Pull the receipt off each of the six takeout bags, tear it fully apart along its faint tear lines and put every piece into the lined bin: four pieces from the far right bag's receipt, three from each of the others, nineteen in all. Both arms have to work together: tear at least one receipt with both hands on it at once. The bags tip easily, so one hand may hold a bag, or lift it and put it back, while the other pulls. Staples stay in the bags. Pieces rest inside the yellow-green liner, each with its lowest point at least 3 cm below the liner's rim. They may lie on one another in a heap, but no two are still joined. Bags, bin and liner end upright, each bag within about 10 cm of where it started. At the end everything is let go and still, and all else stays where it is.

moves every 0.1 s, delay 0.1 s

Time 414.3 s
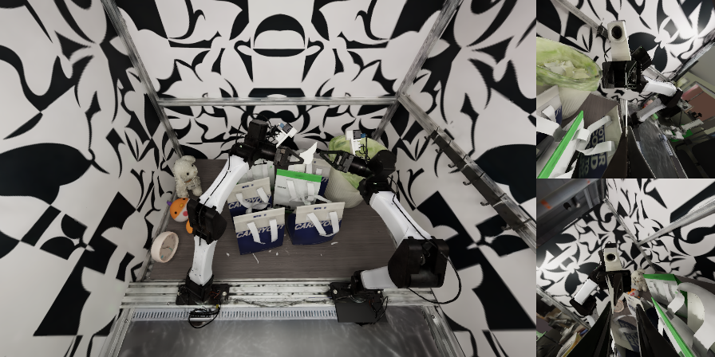C550 R550613373406491533522560577031 L536618370595512473485441421000

R494498488502495500500
R495500492500496500500
R496501494499497500500
R496502495498497500500
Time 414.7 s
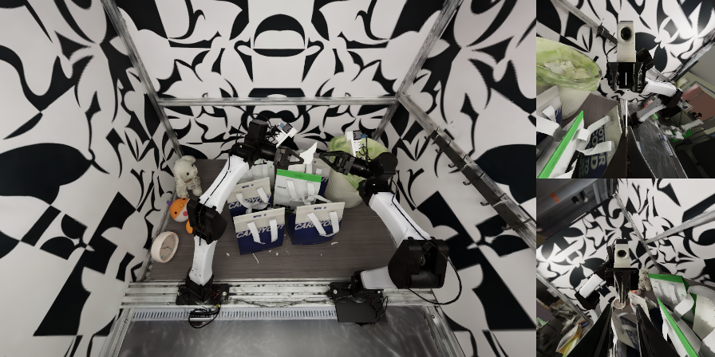C550 R549612370405490530519557580031 L536618370595512473485441421000

R497503497
R498502498
hold
hold
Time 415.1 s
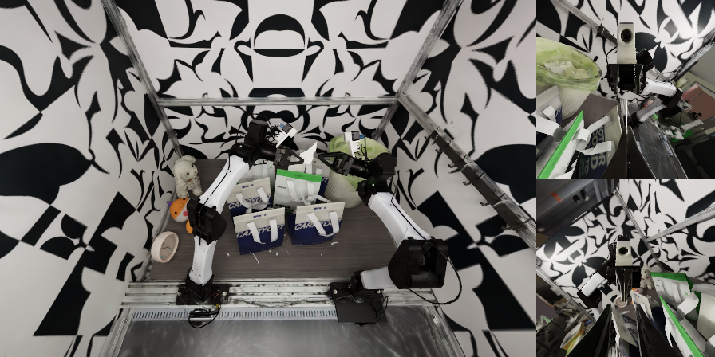C550 R548613370405491528518559579031 L536618370595512473485441421000

hold
R497500501
R494500502
R486498505
R480497508
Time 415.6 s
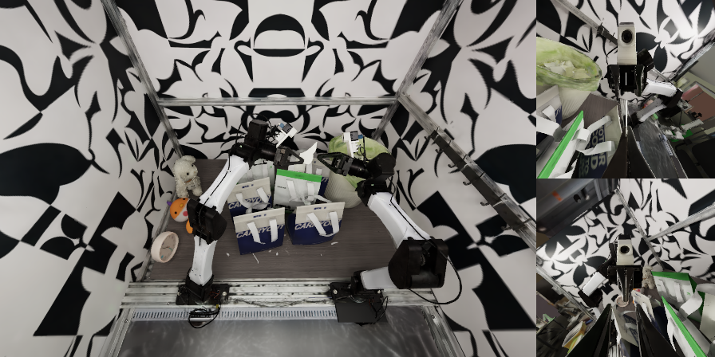C550 R546613369404491526516559579031 L536618370595512473485441421000

R479495512
R481494515501504500500
R489498517500505500500
R495502518499505500500
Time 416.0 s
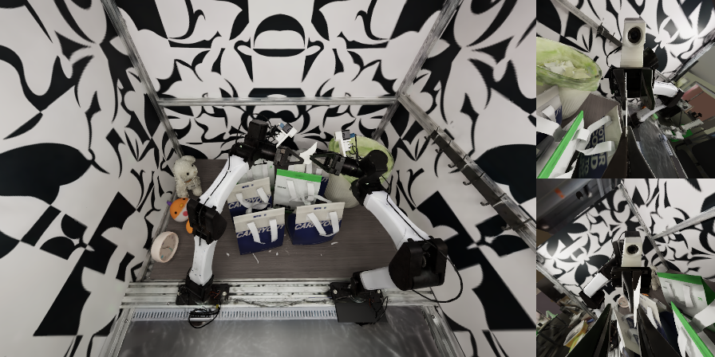C550 R539611368404490525515558580031 L536618370595512473485441421000

R500504517499505500469
R501502515500504500469
R501500512501503500487
R500497507 L501502502
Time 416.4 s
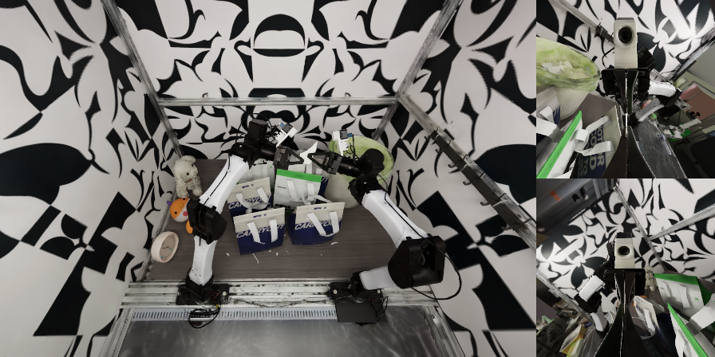C550 R539612371404491528517559579000 L536618369595511472484441421000

R500497507 L501502502
R500497506 L501502501
R501498504 L501502500500500500522
R501498503 L501502499499501501522
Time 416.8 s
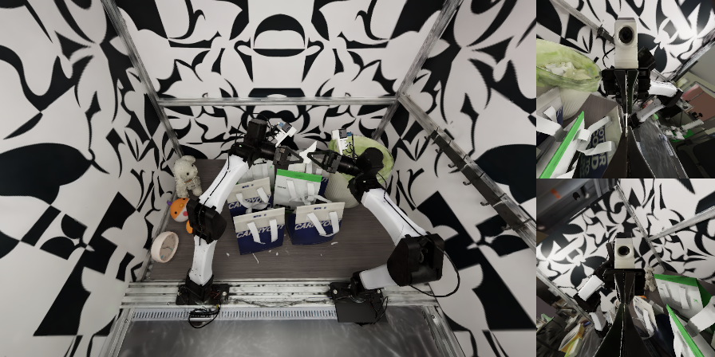C550 R539612372404491527517558580000 L536618370596512473485442420007

R501499502 L501502498499501500515
L501501498
R500503500
R500503499 L499497498
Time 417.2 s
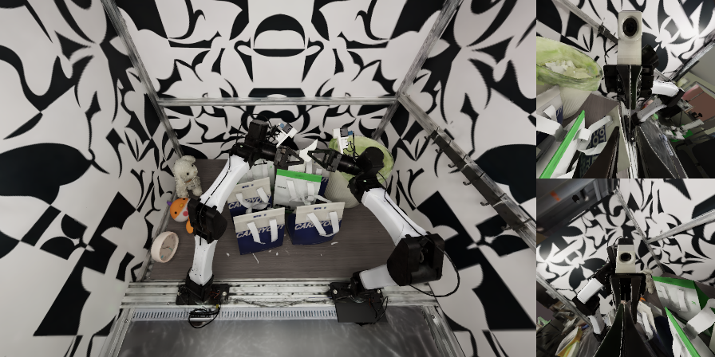C550 R539611373405490529518558580000 L536620370595512473485441421022

R505502498 L498495498
R510501497 L498495498
R522499504497504500500 L498496498
R533497511495509500500 L498497498
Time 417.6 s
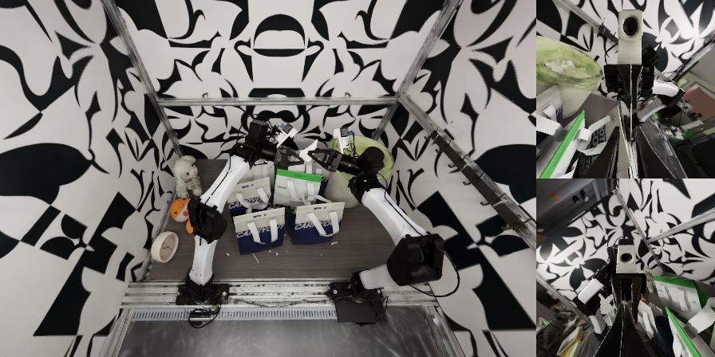C550 R541611373405490530519559578000 L536619370596512473485441421022

R541497528490518499500 L498497497
R544497541486524499500 L498496497
R547500548484530497500 L490493499504497500500
R552511553481534495500 L482491502508494500500
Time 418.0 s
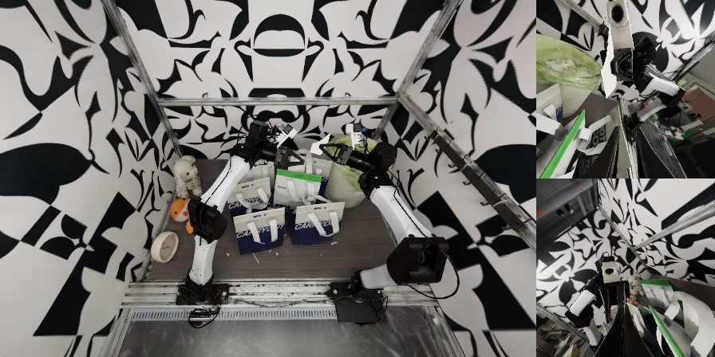C550 R552609382412493547532565569000 L537620371595512473485440421022

R560529552476537492500 L463489505518487501500
R566541549473538490500 L446490512525479503500
R570546536472537487500 L431494513532474506500
R571548524472535485500 L426497511537472509500
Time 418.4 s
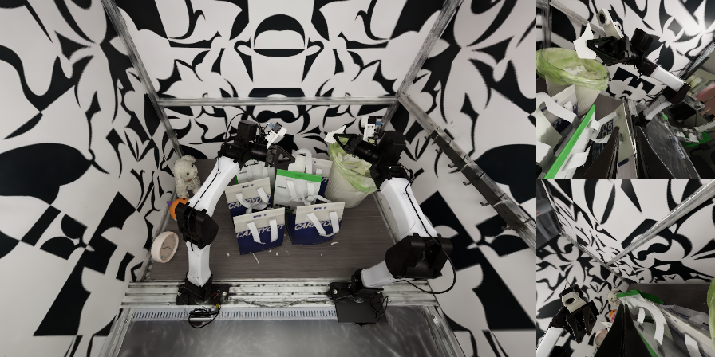C550 R569611397435509575555574539000 L525617371598515486495452412022

R569550511471531484500 L429505507537473512500
R567551502471528483500 L433513505535474515500
R558558502472522483500 L449516506528479515500
R550564503472517484500 L462515508522484513500
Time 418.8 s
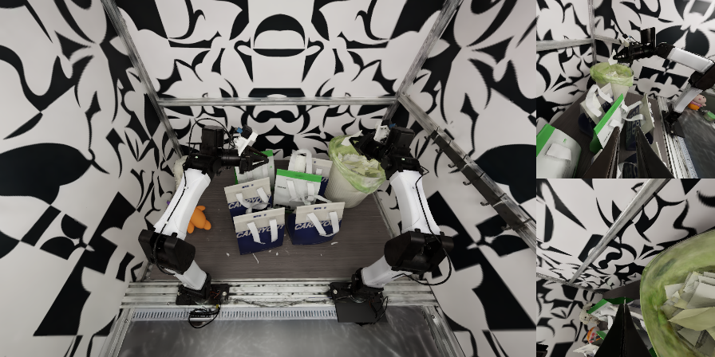C550 R592623403468540586573568495000 L499616369594524523526488404022

R540568507474511486500 L479512510514490510500
R535568508476507487500 L489511511508494507500
R526553505482504489500 L495509511504496504500
R519536502487502492500 L496508509502497503500
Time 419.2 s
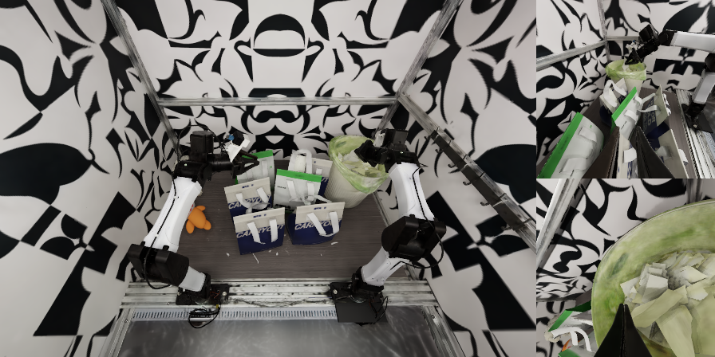C550 R601641407482562576578557473000 L495617370591526531532500405022

R511516499494500494500 L497507508501497503500
R507503499498499496500 L497505507501497502500
R504499499 L497505506
R503498500 L498504505
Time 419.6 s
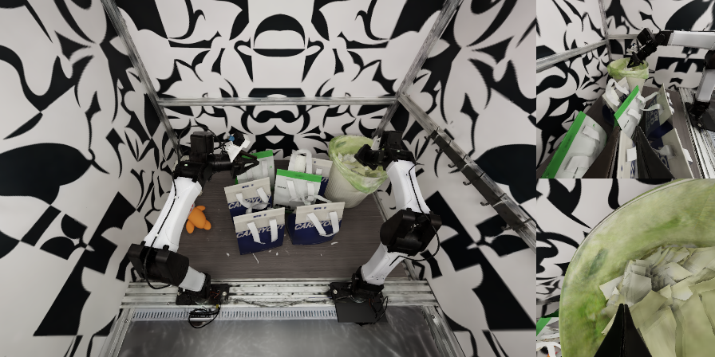C550 R604648407487569571580550467000 L494618371590527533534502406022

R503499500 L499503503
R502501500 L500502502
R502502500 L501502501
L501502501
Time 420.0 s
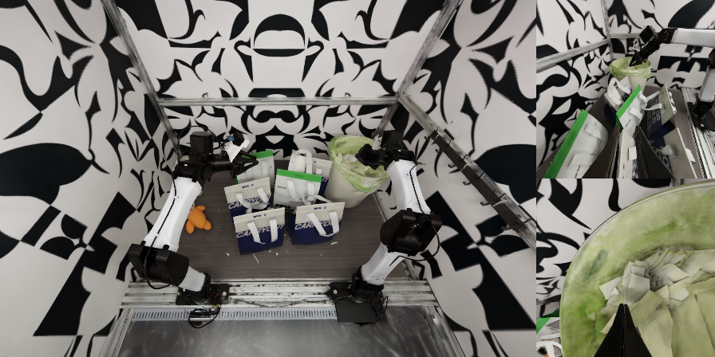C550 R605647407487569571581549467000 L494618372590528534535502406022

hold
hold
hold
hold
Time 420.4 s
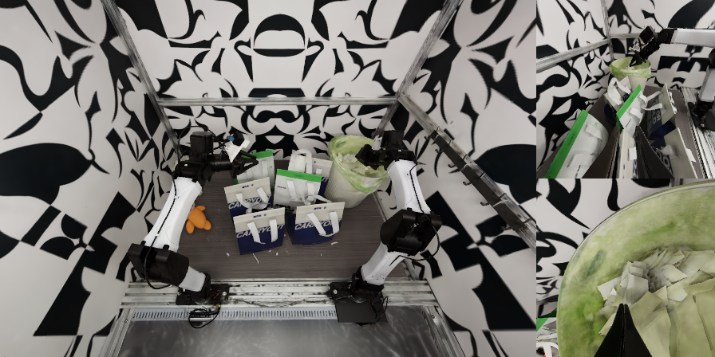C550 R606648407487569571581548467000 L494618372590528534535503406022

hold
R499499500500500501532
R499500500500500501532
R499500500500500501521
hold
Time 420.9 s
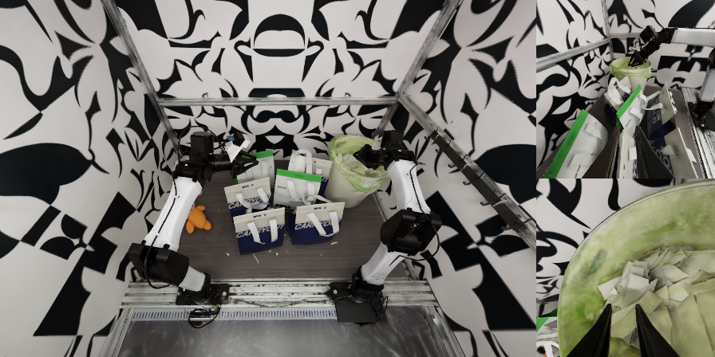C550 R605648407487569571581549468031 L494619372590528534535502406022

hold
hold
R499497500501501500500
R497495499
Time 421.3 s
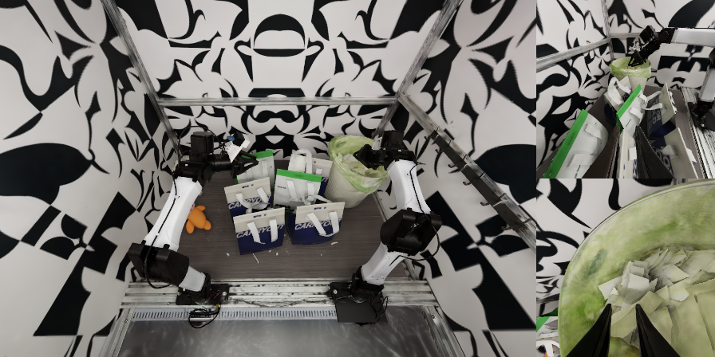C550 R605648407487569571581549468031 L494619372590528534535502406022

R486479493506499503500
R475463486511498505500
R463445477517495506500
R452429471521492507500
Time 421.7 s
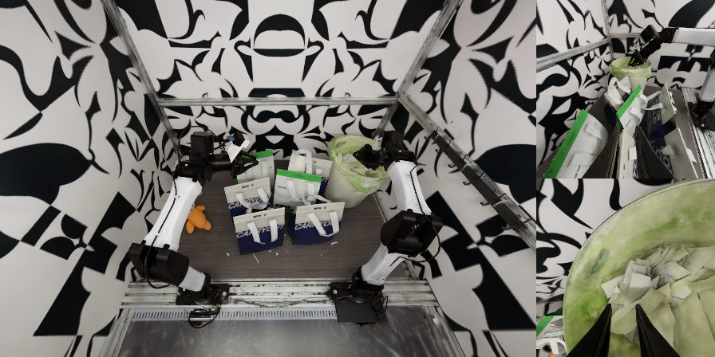C550 R603646405485567572579552468031 L494619372590528534535502406022

R450437479520485500500
R455457490516480493500
R460488504510473484500
R462504512508468477500
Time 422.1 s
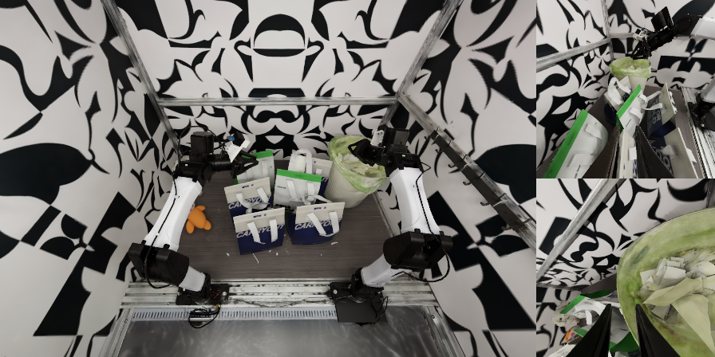C550 R588628399472553580584554493031 L494619372590528534535502406022

R462513515508464473500
R461519512507462471500
R460519508509460471500
R459518505511459472500
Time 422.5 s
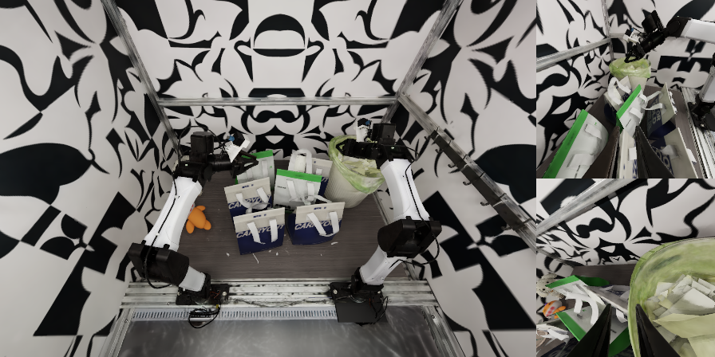C550 R579633405461557573591534522031 L494619372590528534535502406022

R459519502512459474505
R459520501512459475505
R459521499513458477500
R459522498514458479500
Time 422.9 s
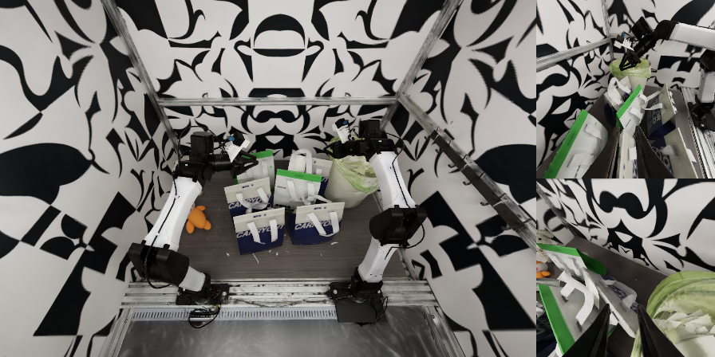C550 R567639409449561560579504561036 L494619372590528534535502406022

R460524495514458481500
R460524493515459482500
R467519492512466487500
R474515490509473490500
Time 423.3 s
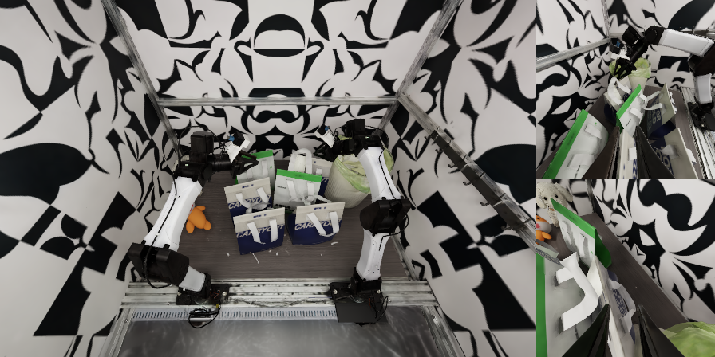C550 R558645410441564550554485583036 L494619372590528534535502406022

R484508491505483495500
R490504491503490497500
R492503492501494499500
R492502493499495500500
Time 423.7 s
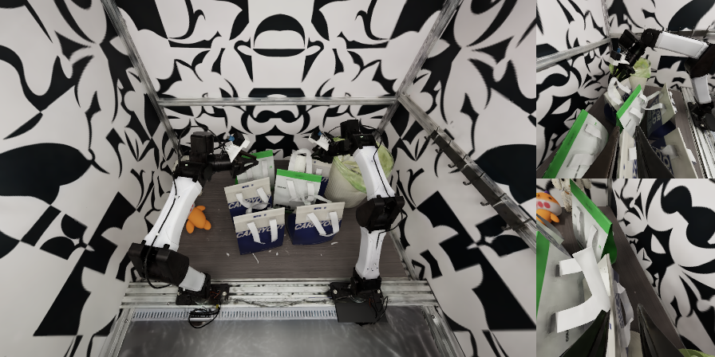C550 R555648410438565545539475589036 L494619372590528534535502406022

R492502493499496500500
R492502493498496501500
R493502495498497501500
R496502496
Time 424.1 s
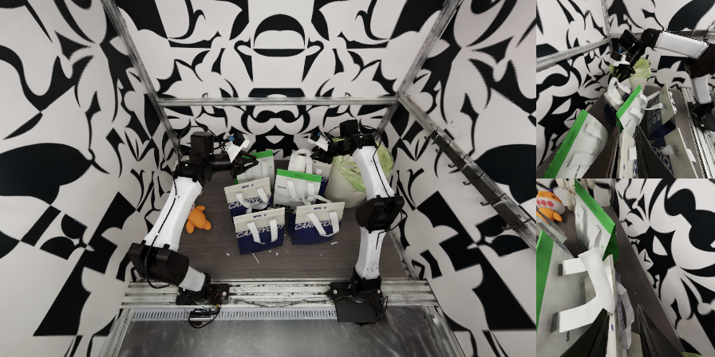C550 R553648408437565543536476590036 L494619372590528534535502406022

R499502498
hold
hold
hold
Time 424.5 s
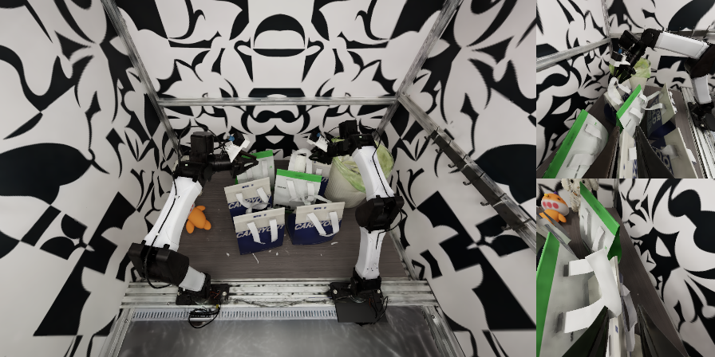C550 R553648408436565541535477591036 L494619372590528534535502406022

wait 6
R501503501
R500507501
R501515501499499497500
R501520500499498495500
R501516500501498493500
R501519500499498492500
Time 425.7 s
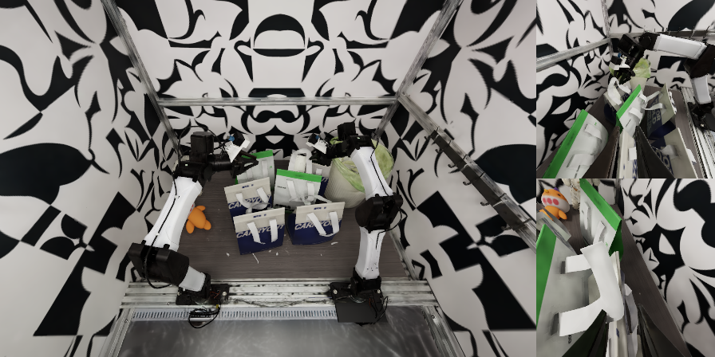C550 R553652408437567539534478592036 L494619372590528534535502406022

R501514501499499493500
R501510500499499495500
R501504500500500496464
R501500499501500497464
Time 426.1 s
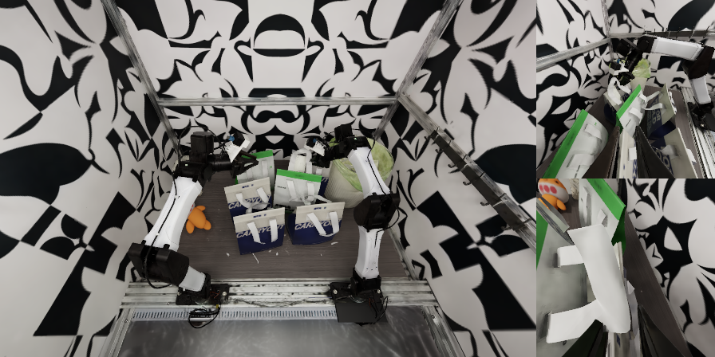C550 R553657408439570537531478593026 L494619372590528534535502406022

R501499500502501498485
R502499501502501498488
R502499501502501498489
R502499501502501498490
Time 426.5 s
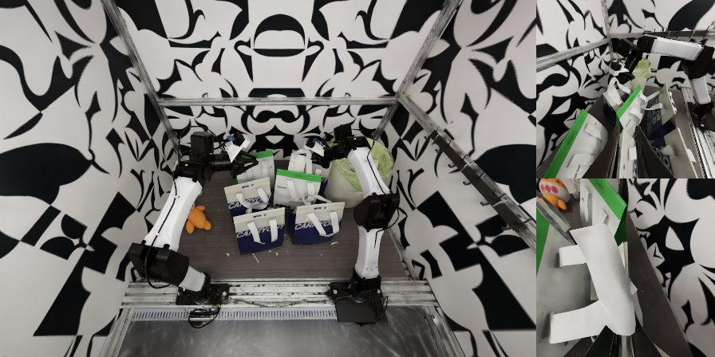C550 R552657407439570536531479593011 L494619372590528534535502406022

R502499501502501498490
R502498501
R502498501
R501493499503500499490
R499488496504499500490
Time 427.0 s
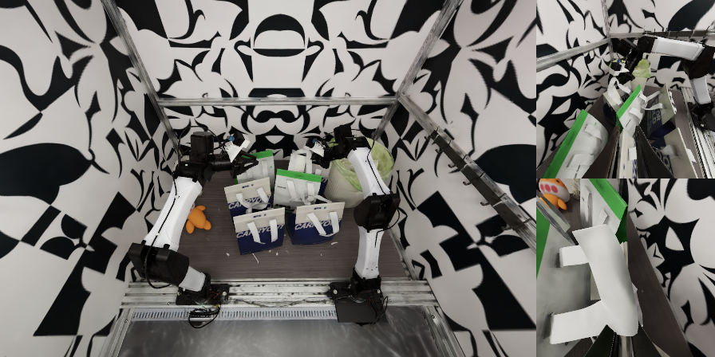C550 R552657407439570537531478593011 L494619372590528534535502406022

R496474489508497501490
R493460483512495503490
R490445477515493505490
R487433473517491508490
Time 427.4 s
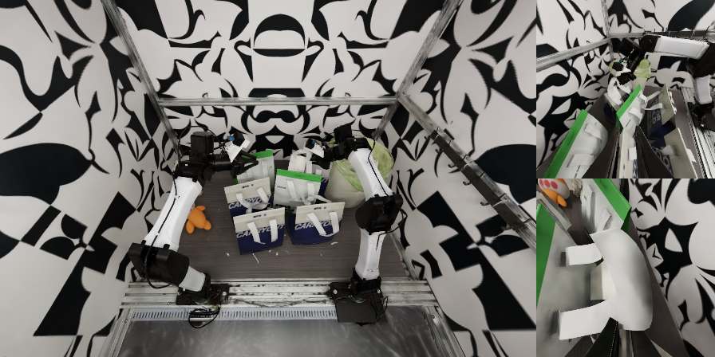C550 R552654404440570539528473592011 L494619372590528534535502406022

R483428472518490510490
R480430470518488511490
R478434469516488512490
R478436469515487512490
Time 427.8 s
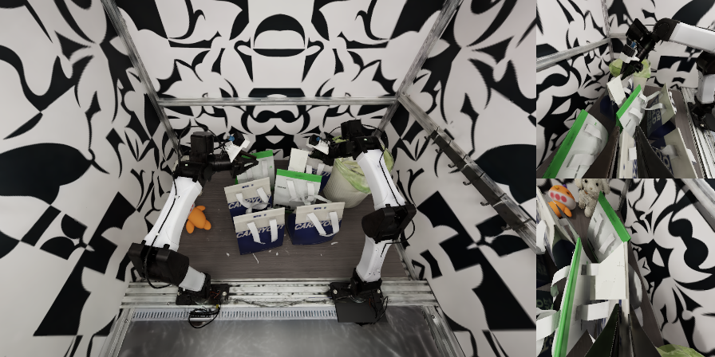C550 R549637398436561547524458588011 L494619372590528534535502406022

R478435468515487512490
R479432467516487512490
R479428466518487512490 L506502502499502501500
R480423464519486512490 L512505503498504501500
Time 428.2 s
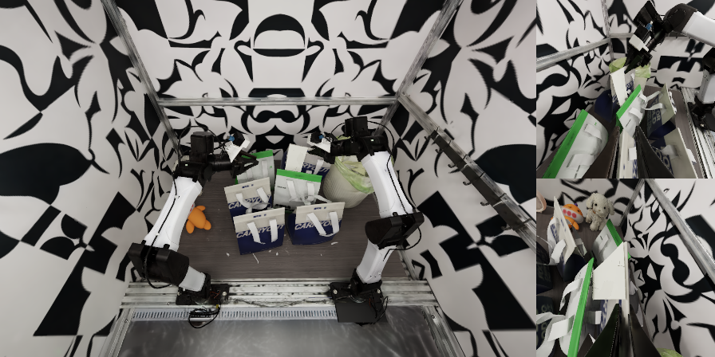C550 R546627392430554547520452585011 L494619372590528534535502406022

R483431467517488511490 L523510507495508502500
R486443472514489510490 L534514506494511502500
R490461477509491508490 L533512504494511502500
R492471483506492507490 L527511501495509502500
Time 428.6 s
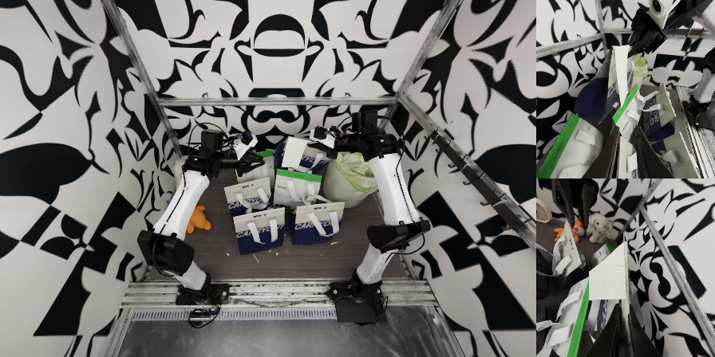C550 R542613387424544549518442580010 L502623375592531525528497404022

R493475487505493506490 L514503499498505502500
R493475487505494506491 L506497498501503501500
R494476487505494506491 L501495497
R494479488504494506491 L501495498
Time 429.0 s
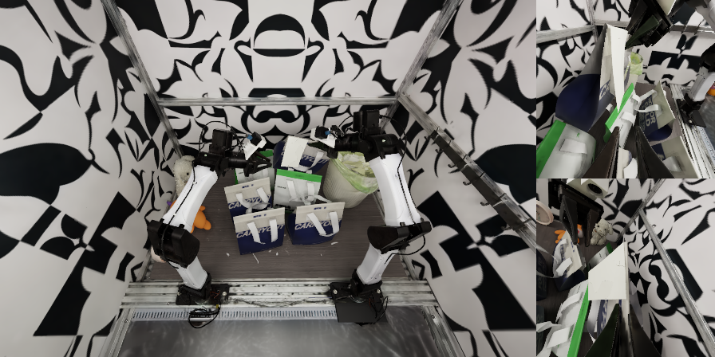C550 R542612386423542548517441579010 L506626375592533519523493403022

R494480489504495505491 L501496498
R495481490504496504491 L501495498
R496485492503497504491 L501496498
R497491495502498502491 L501498499
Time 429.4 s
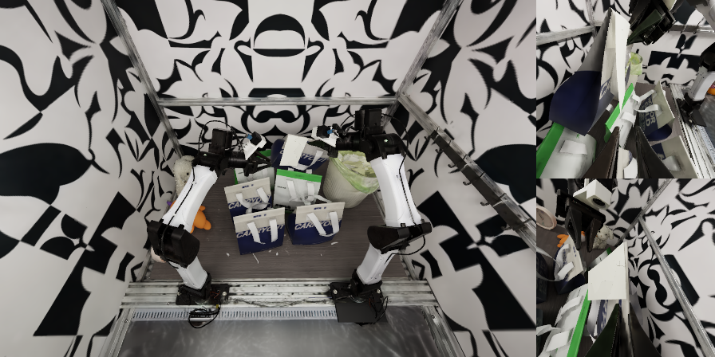C550 R541608384420538547516439578010 L506625375592533519522494403022

R500498498
R501504502
R501506504
R501506504
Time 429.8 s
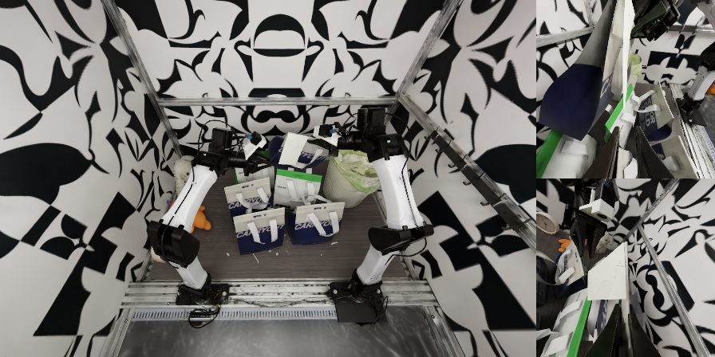C550 R540605382418535546516438577010 L507625375592533519522495403022

R501506504
R501506504
R501506504
R501506503
R501505503
R500505502
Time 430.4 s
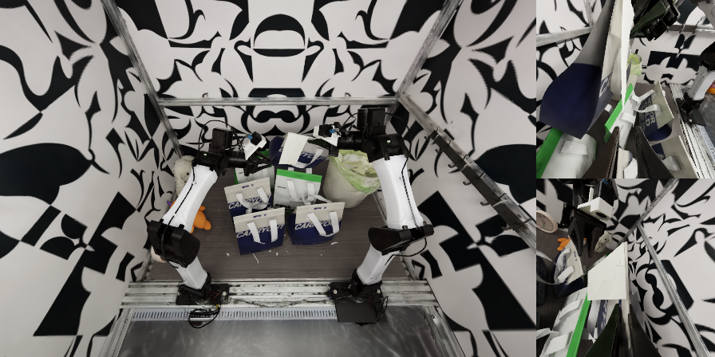C550 R540605383419536547516438576010 L507625375592533519522495403022

R500505502
R500505502
R500504501
R500504501
R500504501
R500503502
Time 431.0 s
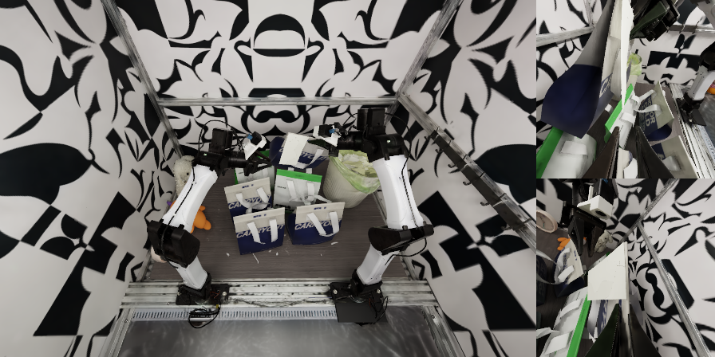C550 R540606383419537547516438577010 L507625375592533519522495403022

R500503502
hold
hold
hold
